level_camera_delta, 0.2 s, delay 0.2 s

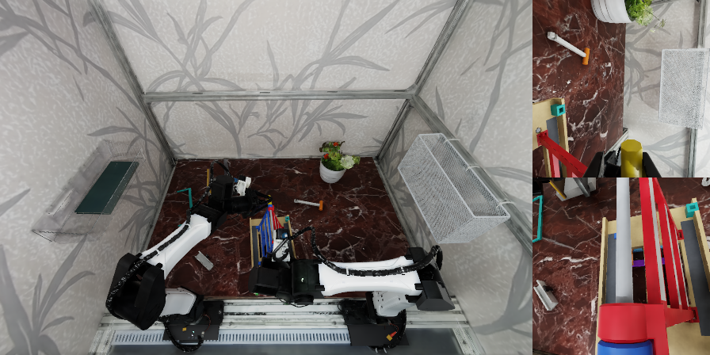R 5 701 251, -26 68 68, 96 28 8, 7. L -5 657 431, 86 37 34, 38 -92 3, 26. Camera 888, -1 77 64, 100 1 0

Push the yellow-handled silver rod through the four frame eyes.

R500500500500500500493 L485489497500499499501
